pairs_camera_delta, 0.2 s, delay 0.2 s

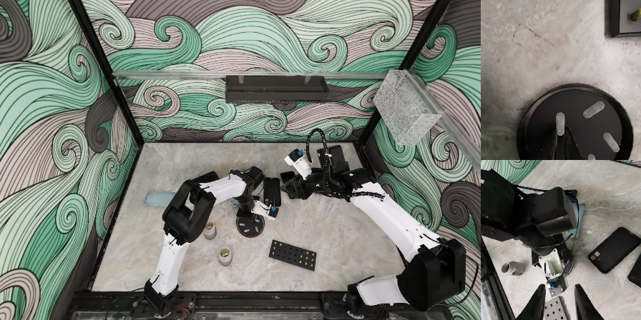R 153 89 802, -70 18 70, 63 -32 71, 30. L 53 234 957, 27 70 66, -34 71 -62, 10. Camera 908, 0 -64 -77

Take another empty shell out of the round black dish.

R: position x=+0 y=+0 z=+0 rotation rx=+0.1 ry=+0.0 rz=+0.0 grip=+1 | L: position x=+8 y=-31 z=-36 rotation rx=-1.4 ry=+3.6 rz=-23.1 grip=-3
